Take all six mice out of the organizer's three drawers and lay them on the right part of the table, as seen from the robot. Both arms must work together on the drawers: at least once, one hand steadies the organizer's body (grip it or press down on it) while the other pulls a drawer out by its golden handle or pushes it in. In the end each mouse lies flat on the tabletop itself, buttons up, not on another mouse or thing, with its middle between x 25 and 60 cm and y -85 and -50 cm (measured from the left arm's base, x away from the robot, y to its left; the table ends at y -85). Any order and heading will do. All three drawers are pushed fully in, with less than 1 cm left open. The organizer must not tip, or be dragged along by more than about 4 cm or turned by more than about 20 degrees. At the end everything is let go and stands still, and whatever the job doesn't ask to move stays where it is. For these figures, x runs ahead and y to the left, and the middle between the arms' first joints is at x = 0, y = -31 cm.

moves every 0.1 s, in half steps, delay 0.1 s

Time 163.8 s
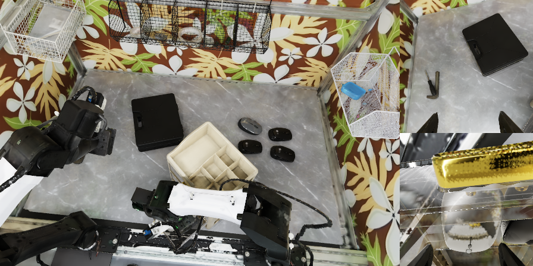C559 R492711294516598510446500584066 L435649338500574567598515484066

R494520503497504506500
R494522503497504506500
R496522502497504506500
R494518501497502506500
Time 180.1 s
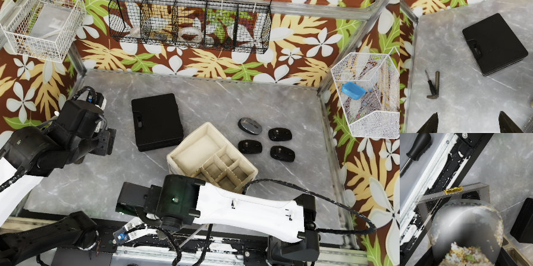C559 R478666286476596517452473584055 L435650338500574567598515484066

R560382567530514521490
R577392579528514518490
R586422585523514510490
R581444577518510504490
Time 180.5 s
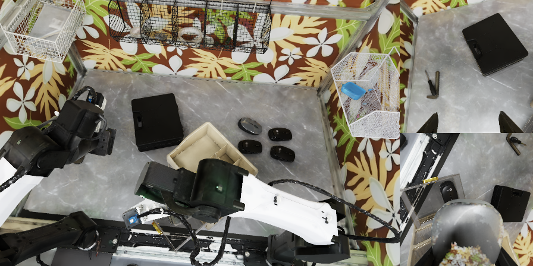C559 R486647295465588531463457582055 L435650338500574567598515484066

R572464566516506503490
R548478546512502499490
R548484544510502499490
R552486548508502499490
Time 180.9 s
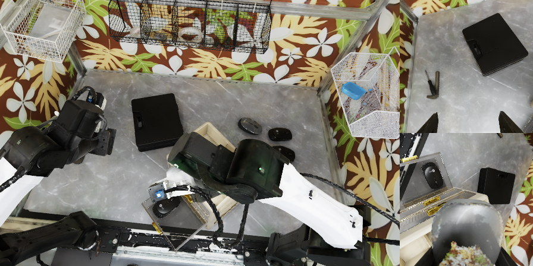C559 R497640305465585539469450581055 L435650338500574567598515484066

R563484559508504501490
R550486544506502501490
R548488538504498502490
R550492540504498500490
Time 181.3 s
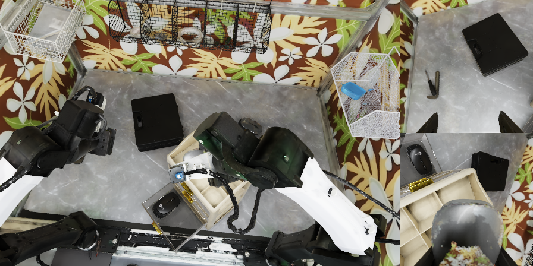C559 R507637313467583544474447581055 L435650338500574567598515484066

R561494551502502500490
R546496538
R545500532502498500490
R549504534500500500490
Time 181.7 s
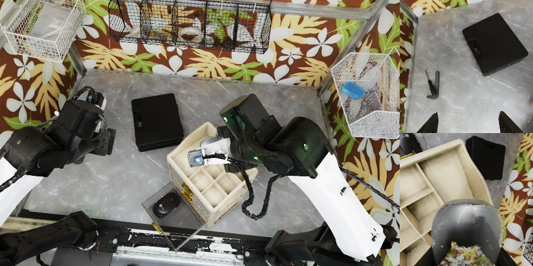C559 R517636320469583546478446581055 L435650338500574567598515484066

R564506544500504500490
R549504534
R545514528498498498490
R549522528496500498490
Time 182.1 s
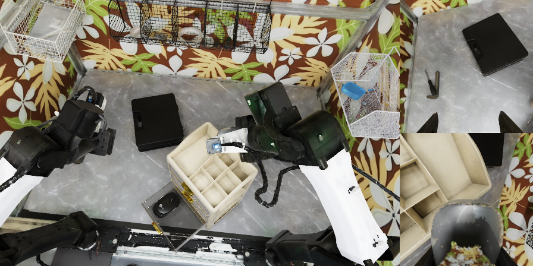C559 R527637327473584548482447583055 L435650338500574567598515484066

R563530535494504497490
R547522528
R542526522494500499490
R546534522490502499490
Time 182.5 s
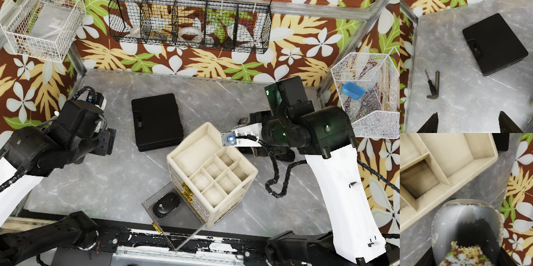C559 R538640331478586546486451586055 L435650338500574567598515484066

R563546527488506497490
R546538522490504497490
R542544518488502497490
R544550518486504497490
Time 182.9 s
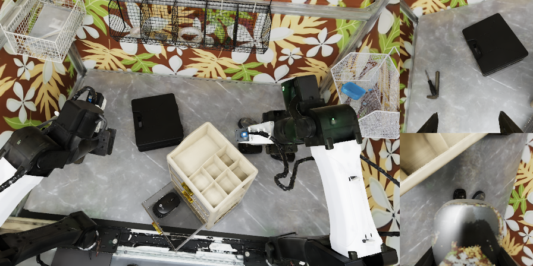C559 R547645334483589543490456589055 L435650338500574567598515484066

R558566521480508496490
R544554520484504497490
R540558517486504497490
R541562514486506497490
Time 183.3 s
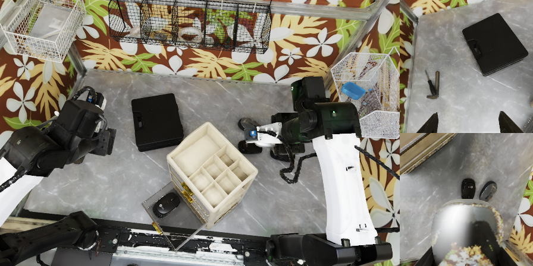C559 R556653335488593535495464593055 L435650338500574567598515484066

R551574514484510495490
R539556515488506497490
R539560513488506495490
R543568510487508493490
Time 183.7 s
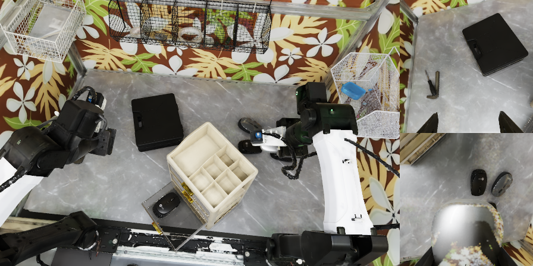C559 R562662335491596528499472596055 L435650338500574567598515484066

R553584505483512491490
R543568508487510491490
R541568508489510491490
R543572506489510491490
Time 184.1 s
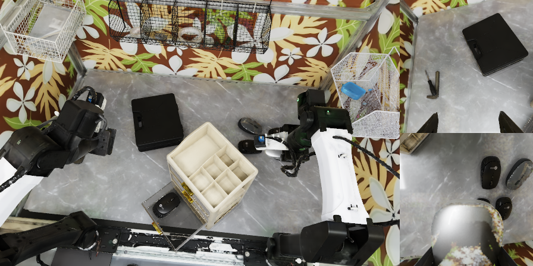C559 R568672335496598521504480598055 L435650338500574567598515484066

R550586500485514489490
R540568502487512491490
R538570503487510491490
R540576500487512491490
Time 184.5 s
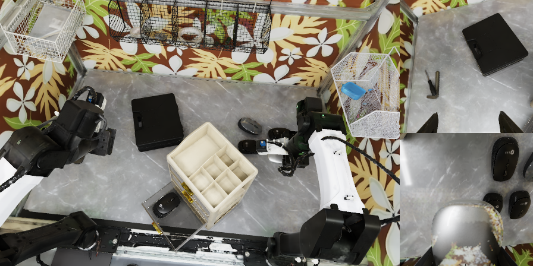C559 R574682334501599514509486599055 L435650338500574567598515484066

R546592494483516491490
R538574495487512493490
R536574497489512493490
R536576499489512493490
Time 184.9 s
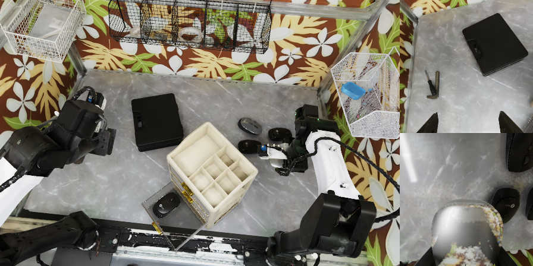C559 R579693334505600508514491599055 L435650338500574567598515484066

R540592494485514491490
R532578493487512493490
R528572494492510495490
R524564496493508495490
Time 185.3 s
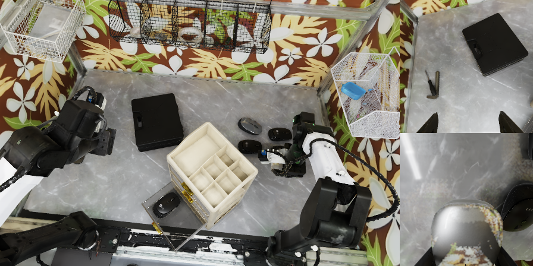C559 R583704333508600502518496598055 L435650338500574567598515484066

R524566494492508497490
R519564490492508497490
R517554490494506497490
R513536491494506499490
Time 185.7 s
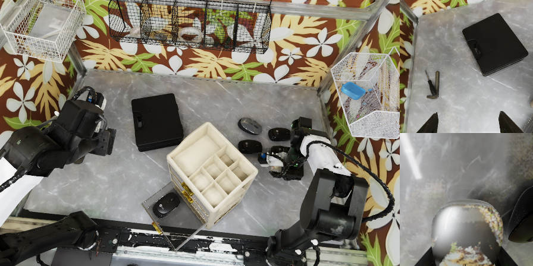C559 R585712334510600500520498598055 L435650338500574567598515484066

R511532491494504499490
R509532489494504499490
R509536485494504499490
R507538483492504501490
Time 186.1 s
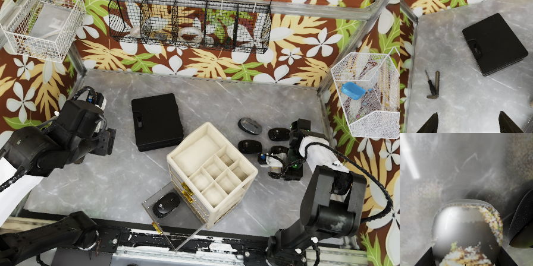C559 R586715335511599501521497598055 L435650338500574567598515484066

R507536483492504501490
R507536485492504501490
R507530483492504501490
R506526481492504501490
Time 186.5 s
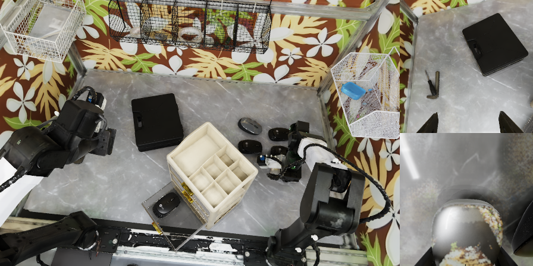C559 R586718335511599501521497598055 L435650338500574567598515484066

R506520481492504501490
R504518482492504501490
R504518480490504501490
R504518480490504501521
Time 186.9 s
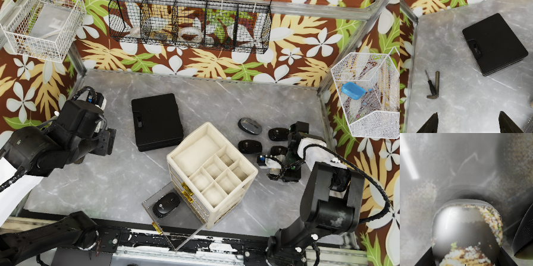C559 R586719335511599501522497598055 L435650338500574567598515484066

R504516482492502501521
R503510486494502501519
R501504492
hold
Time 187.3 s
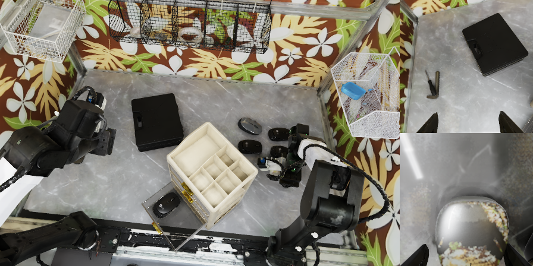C559 R587721333511599498523500597075 L435650338500574567598515484066

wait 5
R496474500500498500500
R492446501
R483406510506494501500
R474372520516490501500
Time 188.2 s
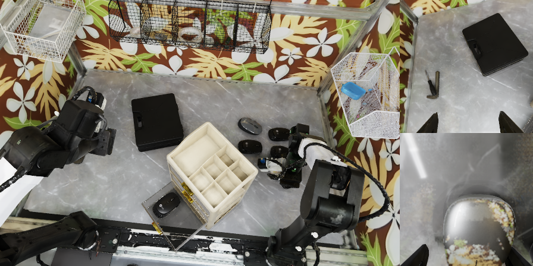C559 R586719332510599495523503597075 L435650338500574567598515484066

R458354524520486502486
R444352521520482504486
R431358518519480508492
R427362515519478510500
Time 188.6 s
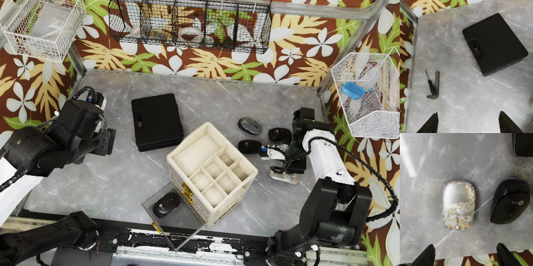C559 R582698337511599506517492598062 L435650338500574567598515484066

R421364513521476512500
R419364513523476514500
R413366512525476514500
R411366510527476514500
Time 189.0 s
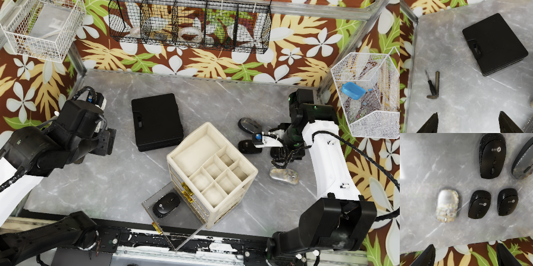C559 R572678342506598518505481598061 L435650338500574567598515484066

R404370505529476513500
R402372501531476515500
R395380495531476515500
R391384492533478515500
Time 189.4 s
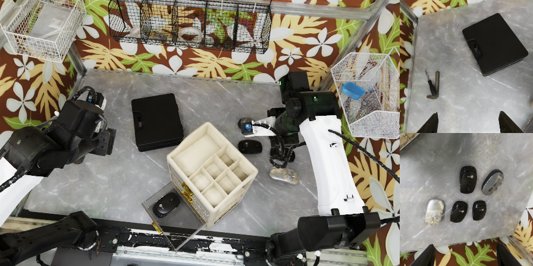C559 R557659344498595532493468595061 L435650338500574567598515484066

R396404487529480513500
R406424484525484514500
R420436483521490510500
R445452489519494508500
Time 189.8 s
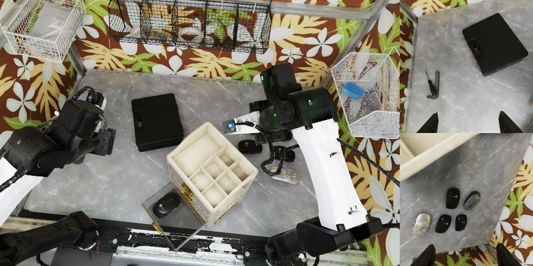C559 R541646342488590542483457588061 L435650338500574567598515484066

R443452487519494510500
R436458484517494511500
R420450479519490512500
R436452486519492512500
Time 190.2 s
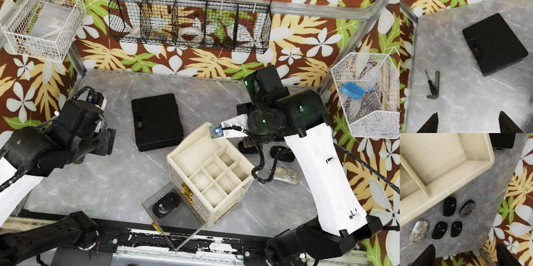C559 R531643338484588545478453585061 L435650338500574567598515484066

R440460483515494511500
R434468480513494509500
R417466471513492511500
R436470480513494511500
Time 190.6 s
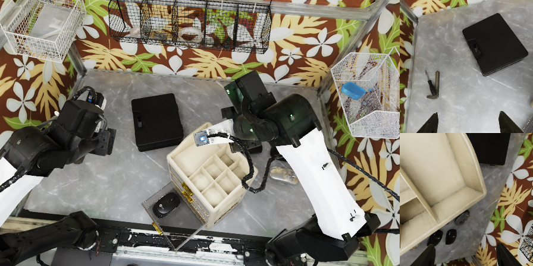C559 R520639333479586547473449582061 L435650338500574567598515484066

R442478479511498511500
R438482475509498509500
R421486467509494509500
R434486478507496509500
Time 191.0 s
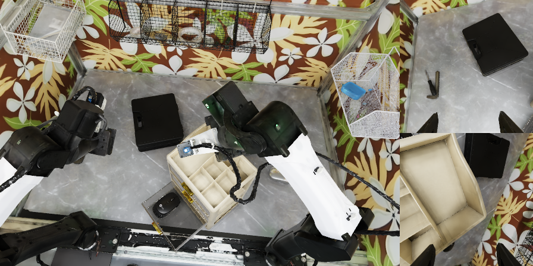C559 R511639327476585546469448580061 L435650338500574567598515484066

R442492477507498509500
R439494473505498510500
R426500462505496508500
R437502473503496508500
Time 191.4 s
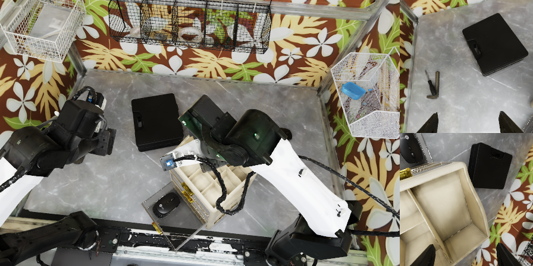C559 R502641321475586544465450579061 L435650338500574567598515484066

R442508475503500506500
R441510469503500506500
R432518460500498504500
R441516469
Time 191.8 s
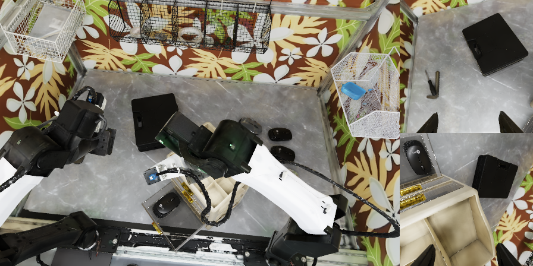C559 R493646315476588541461452579061 L435650338500574567598515484066

R447524473498500502500
R449530470498498502500
R440542461496496500500
R447532469
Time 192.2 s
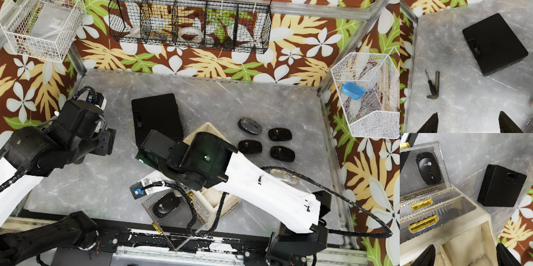C559 R488651311479590538458456579061 L435650338500574567598515484066

R450540478496496502500
R454548480494494503500
R452562474492492499500
R454546476494492503500
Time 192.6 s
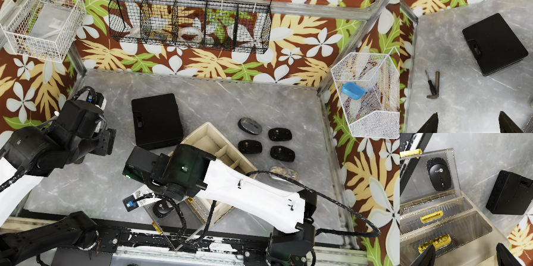C559 R483661306485593534452463580061 L435650338500574567598515484066

R458552480492490503500
R465558485490490503500
R469572485490488501500
R467552489492488505500
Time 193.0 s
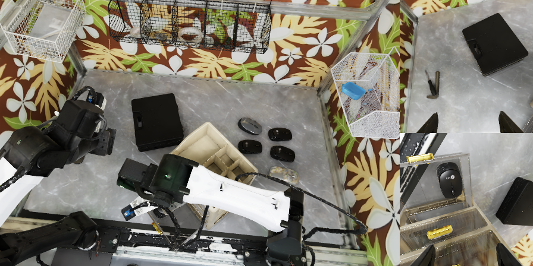C559 R481672303491595528447471580061 L435650338500574567598515484066

R469554495492486503500
R472554498492486505500
R480562500492484501500
R482558502492486501500
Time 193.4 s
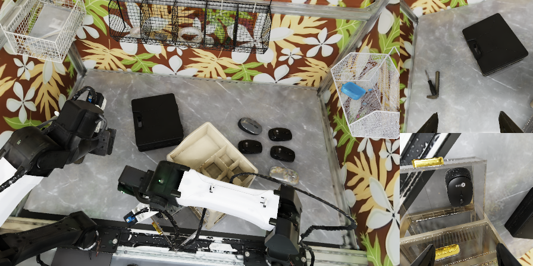C559 R481683301495597523443478579061 L435650338500574567598515484066

R476534502494488505500
R476524502497490508500
R478522502497490508500
R484524503496492504500
